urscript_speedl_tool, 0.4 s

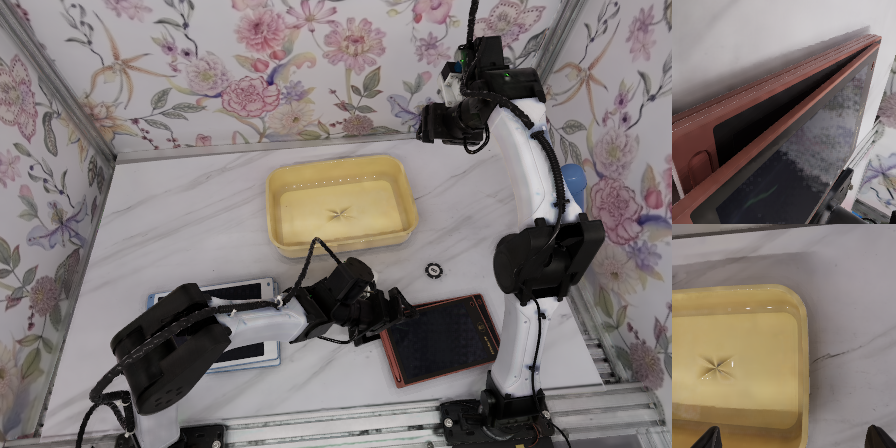R 187 584 594, -25 84 48, 97 23 11, 63. L 105 793 280, 78 62 4, 61 -78 14, 92. Camera 847, -2 84 55, 100 2 0

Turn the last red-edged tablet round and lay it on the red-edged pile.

speedl(in_tool([0.001, 0.000, 0.000, -0.01, 0.00, 0.00]), a=5) # right
rq_move(81) # right
speedl(in_tool([-0.007, -0.033, -0.039, 0.51, 0.06, 0.02]), a=5) # left
rq_move(2) # left
